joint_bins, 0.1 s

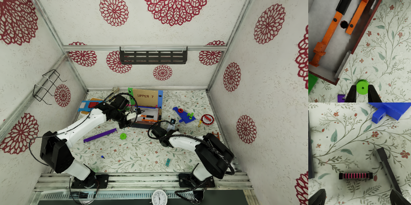R joints 45 88 42 -29 37 63, 273 -174 57, 61 -26 -75, -39 -92 0, 81. L joints -31 91 77 -55 11 36, 295 88 168, 22 -34 -92, -93 -35 -10, 15. Camera -130 -64 879, 64 0 -77, -1 -100 0

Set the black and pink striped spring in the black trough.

123 128 133 121 119 124 223 128 128 128 128 128 128 39
